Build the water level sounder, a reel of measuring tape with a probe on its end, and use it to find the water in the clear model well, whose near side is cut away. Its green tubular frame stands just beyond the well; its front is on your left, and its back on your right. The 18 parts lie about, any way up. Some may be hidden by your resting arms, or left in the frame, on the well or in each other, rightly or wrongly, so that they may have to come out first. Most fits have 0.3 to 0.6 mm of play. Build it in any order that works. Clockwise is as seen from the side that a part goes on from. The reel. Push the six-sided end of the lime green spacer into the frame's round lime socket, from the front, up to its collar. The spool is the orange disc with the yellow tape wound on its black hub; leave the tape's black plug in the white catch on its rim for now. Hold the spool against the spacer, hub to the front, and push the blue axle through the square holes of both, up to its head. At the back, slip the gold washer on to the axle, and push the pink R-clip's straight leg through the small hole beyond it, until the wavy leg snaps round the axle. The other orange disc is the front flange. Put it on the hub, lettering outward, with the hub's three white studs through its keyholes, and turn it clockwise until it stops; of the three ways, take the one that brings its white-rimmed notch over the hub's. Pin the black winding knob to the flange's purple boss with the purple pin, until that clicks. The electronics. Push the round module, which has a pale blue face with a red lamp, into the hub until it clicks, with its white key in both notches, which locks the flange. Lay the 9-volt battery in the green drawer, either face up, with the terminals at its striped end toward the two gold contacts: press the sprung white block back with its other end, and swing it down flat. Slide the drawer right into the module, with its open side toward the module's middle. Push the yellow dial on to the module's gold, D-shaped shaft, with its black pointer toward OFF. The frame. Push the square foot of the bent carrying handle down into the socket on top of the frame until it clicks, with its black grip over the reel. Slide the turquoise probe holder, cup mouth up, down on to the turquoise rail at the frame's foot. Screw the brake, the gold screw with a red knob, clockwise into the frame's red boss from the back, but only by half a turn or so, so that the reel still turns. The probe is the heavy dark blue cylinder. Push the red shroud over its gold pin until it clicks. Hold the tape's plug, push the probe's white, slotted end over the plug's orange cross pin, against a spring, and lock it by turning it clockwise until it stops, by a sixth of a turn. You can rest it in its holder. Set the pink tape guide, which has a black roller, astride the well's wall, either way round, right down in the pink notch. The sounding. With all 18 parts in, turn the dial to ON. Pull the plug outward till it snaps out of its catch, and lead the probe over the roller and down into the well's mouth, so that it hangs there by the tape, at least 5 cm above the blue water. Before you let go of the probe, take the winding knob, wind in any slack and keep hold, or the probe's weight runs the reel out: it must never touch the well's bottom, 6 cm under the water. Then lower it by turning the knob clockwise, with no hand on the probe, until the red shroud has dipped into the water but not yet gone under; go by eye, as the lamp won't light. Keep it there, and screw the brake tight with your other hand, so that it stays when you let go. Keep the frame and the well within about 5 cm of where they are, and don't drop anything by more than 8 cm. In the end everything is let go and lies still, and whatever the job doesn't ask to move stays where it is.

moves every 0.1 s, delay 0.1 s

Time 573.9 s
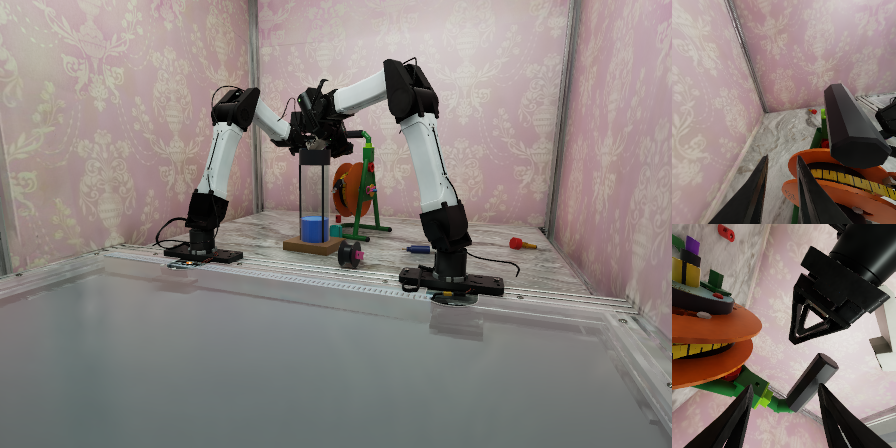C511 R508497557546526585467416543065 L513499578598506479478522405029

R513413490526506521500
R513412492528507522500
R513411493528507522500
R513411493529507522500
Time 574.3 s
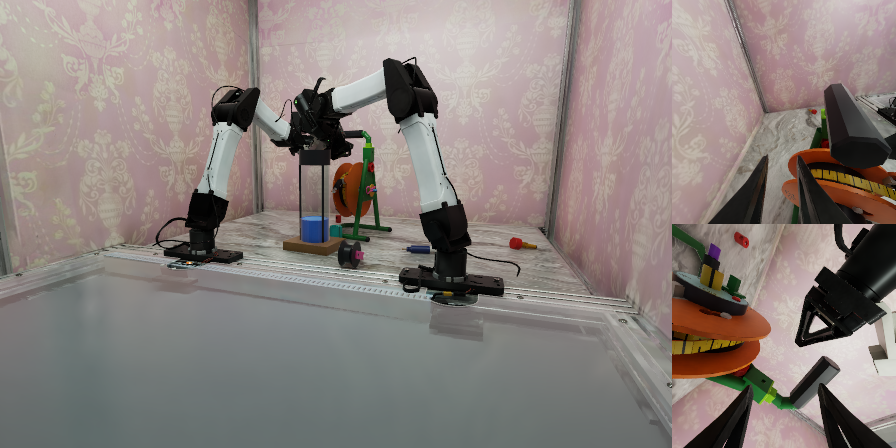C511 R507498556545528585465418545065 L513499578598506479478522405029

R514415493527507521500
R514426492524506518500
R512433488521505516500
R508445486516503513500
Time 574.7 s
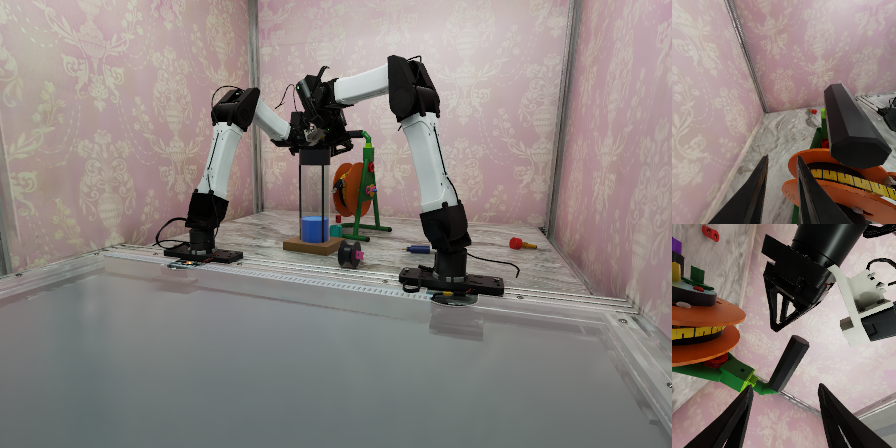C511 R508486556546522586474410536065 L513499578598506479478522405029

R504462489511502509500
R500478493507500506500
R497490496504499504500
R498492497504499504500
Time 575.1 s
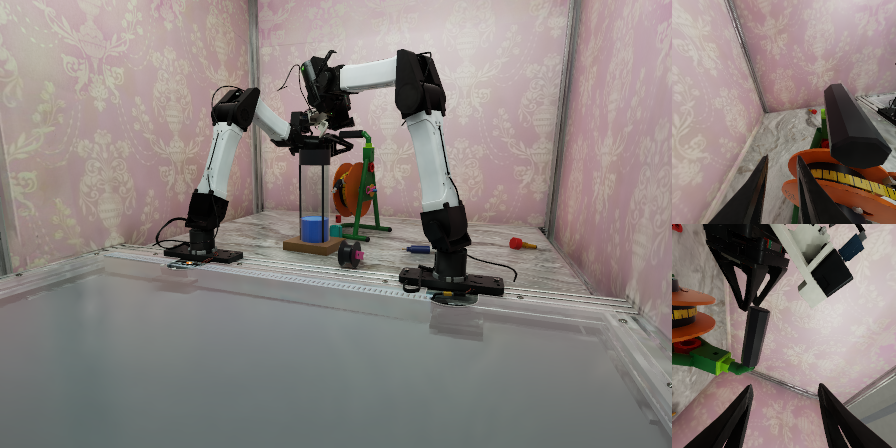C511 R510476553548517586481406529065 L513499578598506479478522405029

R498492498504499504500
R498491498504499504500
R498492498504499504500
R498492498504499504500
R499492499504499504500
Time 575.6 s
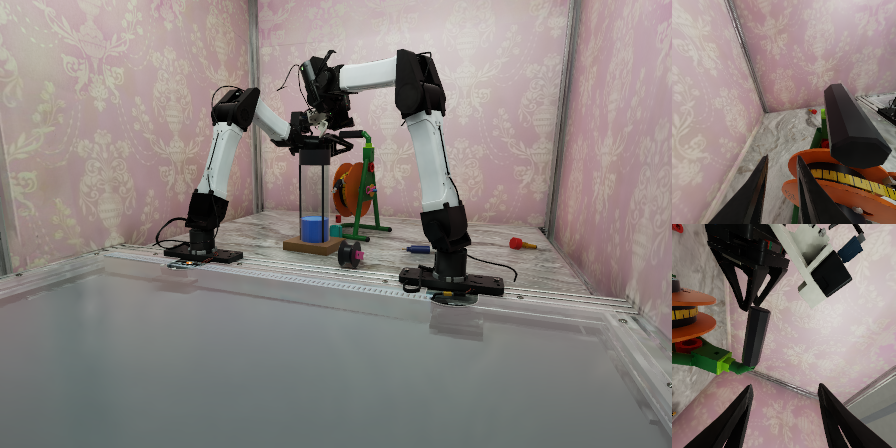C511 R510476553548517586481406528065 L513499578598506479478522405029

R499493499503499503500
R499497500
R498502501
R498505502
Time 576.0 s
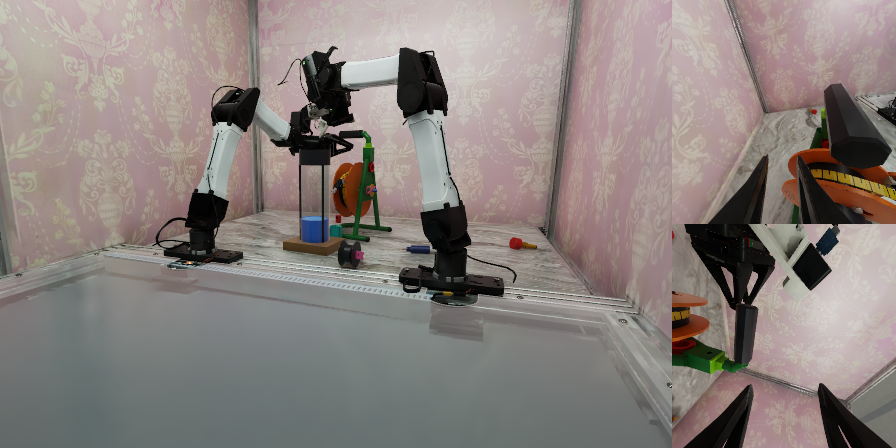C511 R510473552547515587485404524065 L513499578598506479478522405029

R498505502
R498503501
R499503501
R499503501
R499503501
R499502501
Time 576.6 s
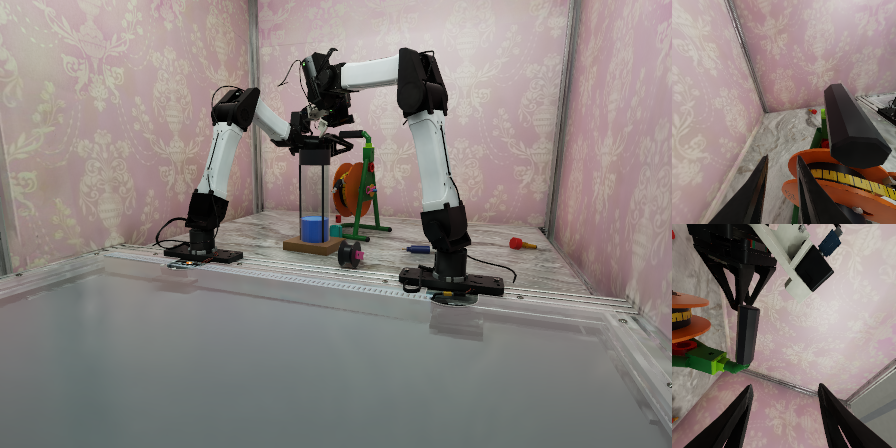C511 R510473552547515587485404525065 L513499578598506479478522405029

R499501501
hold
R502503503497500505460
R505505505495500511460
R509507509493501519460
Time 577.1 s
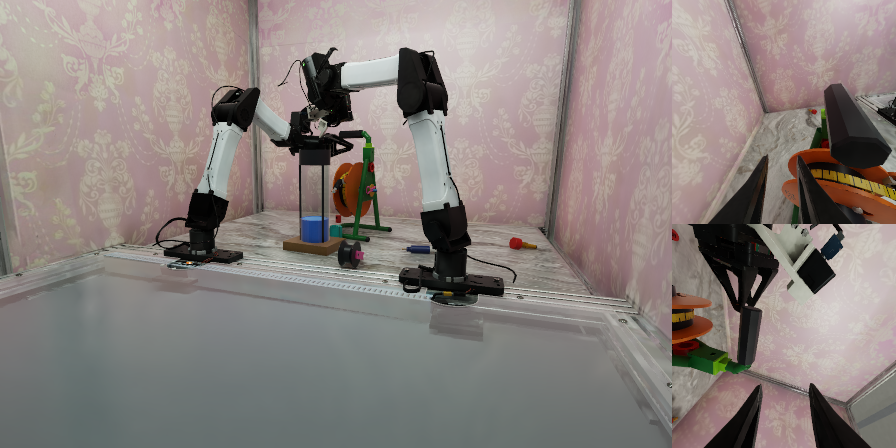C511 R510473552545517588486404526036 L513499578598506479478522405029

R511513511490501524475
R514523513486502527486
R514530512484501529500
R512533511483500529500
